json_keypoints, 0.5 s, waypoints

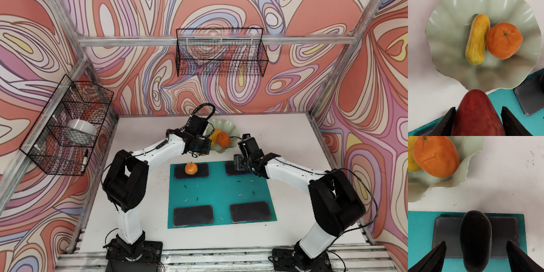R 377 -115 85, 60 8 -80, 15 -99 1, 72. L 419 74 119, 50 -24 -83, -26 -96 11, 53. Camera -130 32 888, 62 4 -78, 6 -100 -1
{"right": {"points": [305.1, -124.9, 180.0, 370.1, -69.2, 84.1, 384.0, -160.6, 85.0]}, "left": {"points": [358.4, 102.2, 218.9, 409.3, 38.9, 123.4, 428.5, 108.7, 115.1]}}

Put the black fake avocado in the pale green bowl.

{"right": {"points": [297.5, -126.9, 183.7, 366.1, -72.3, 89.7, 378.3, -163.5, 90.8]}, "left": {"points": [363.3, 101.8, 223.1, 417.0, 45.7, 127.9, 431.6, 95.3, 121.2]}}
